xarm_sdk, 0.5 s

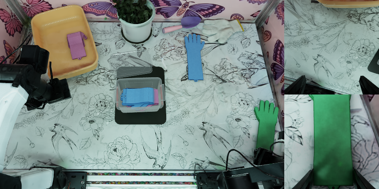R 100 -472 21, 45 -14 -88, -31 -95 -1, 66. L 269 305 174, 15 5 -99, 34 -94 0, 91. Camera 5 5 864, 38 0 -93, 0 -100 1
right.set_servo_cartesian([100.2, -472.5, 21.5, -179.5, -28.0, -18.1])
right.set_gripper_position(612)
left.set_servo_cartesian([268.7, 305.4, 174.0, 179.9, -9.3, 19.9])
left.set_gripper_position(850)

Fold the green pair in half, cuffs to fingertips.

right.set_servo_cartesian([100.2, -472.5, 21.5, -179.6, -27.9, -18.1])
right.set_gripper_position(801)
left.set_servo_cartesian([268.7, 305.4, 174.0, 179.8, -9.4, 19.9])
